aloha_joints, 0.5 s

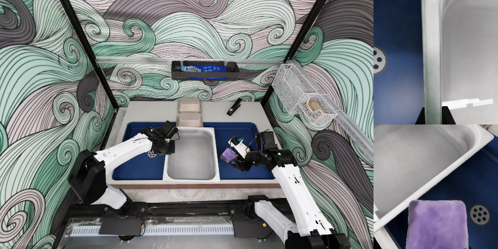R joints 4 52 50 -61 -25 -39, 199 -217 192, 38 45 -81, 76 -65 -1, 53. L joints -38 86 63 -49 -5 -39, 267 111 135, 32 -14 -94, 1 -99 15, 13. Camera -142 21 857, 63 -1 -77, 2 -100 2
[-0.663, 1.494, 1.107, -0.848, -0.082, -0.685, 0.15, 0.073, 0.909, 0.868, -1.069, -0.442, -0.682, 0.57]

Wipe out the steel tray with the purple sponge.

[-0.664, 1.494, 1.101, -0.847, -0.083, -0.685, 0.00, 0.426, 1.049, 0.979, -0.966, -0.405, -0.583, 0.13]
